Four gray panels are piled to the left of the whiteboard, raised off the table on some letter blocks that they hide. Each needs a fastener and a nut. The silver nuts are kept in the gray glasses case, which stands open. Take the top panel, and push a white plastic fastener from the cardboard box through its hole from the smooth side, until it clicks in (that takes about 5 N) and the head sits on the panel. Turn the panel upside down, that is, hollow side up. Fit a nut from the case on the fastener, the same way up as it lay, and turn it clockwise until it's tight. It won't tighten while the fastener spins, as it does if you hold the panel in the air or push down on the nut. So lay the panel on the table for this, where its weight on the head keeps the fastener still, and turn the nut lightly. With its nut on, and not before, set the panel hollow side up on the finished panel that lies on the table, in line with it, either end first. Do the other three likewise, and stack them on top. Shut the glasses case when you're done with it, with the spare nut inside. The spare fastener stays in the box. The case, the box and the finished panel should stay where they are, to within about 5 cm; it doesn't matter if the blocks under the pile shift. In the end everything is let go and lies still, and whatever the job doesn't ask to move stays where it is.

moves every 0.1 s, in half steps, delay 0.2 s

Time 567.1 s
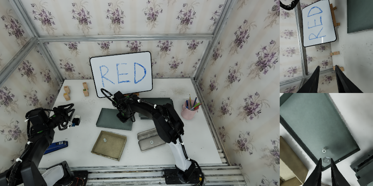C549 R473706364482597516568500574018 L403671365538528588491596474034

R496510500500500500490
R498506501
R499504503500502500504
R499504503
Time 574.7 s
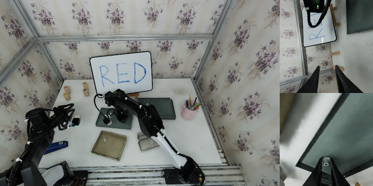C549 R470715366506600497445506583018 L403671365538528588491596474034

R509522490492430492500
R510522487498518490490
R510524487502588488490
R510524487506626489504
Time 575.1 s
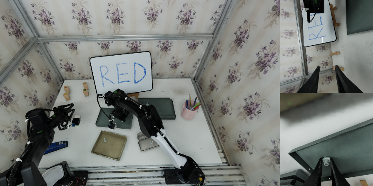C549 R470715367506600497413507549018 L403671365538528588491596474034

R512524486506646489500
R512524486508656488500
R512524486508660488490
R510524487508664488490
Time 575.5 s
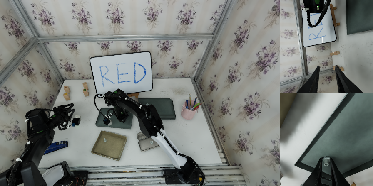C549 R470715367506600498453505588018 L403671365538528588491596474034

R510522487508664488504
R510524487508666488500
R512526486508666488500
R512528486508666488490
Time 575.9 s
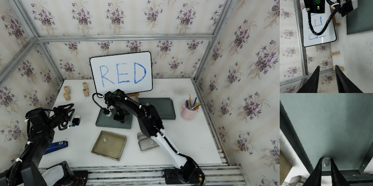C549 R469715367506600498530500595018 L403671365538528588491596474034

R512528486508666488490
R512526486508666488504
R512524486508666488500
R512524488508666488490
